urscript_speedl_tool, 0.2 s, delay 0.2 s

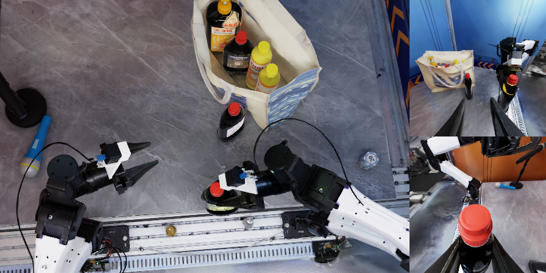R 36 1143 181, -90 41 -14, -12 7 99, 41. L -121 1054 250, 91 10 40, 40 -3 -91, 42. Camera 1376, 0 96 27, 100 0 0

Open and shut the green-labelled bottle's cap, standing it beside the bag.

speedl(in_tool([0.006, -0.001, -0.003, 0.02, 0.02, 0.00]), a=5) # right
rq_move(255) # right
speedl(in_tool([0.034, 0.106, 0.054, -0.51, 0.09, 0.07]), a=5) # left
rq_move(136) # left
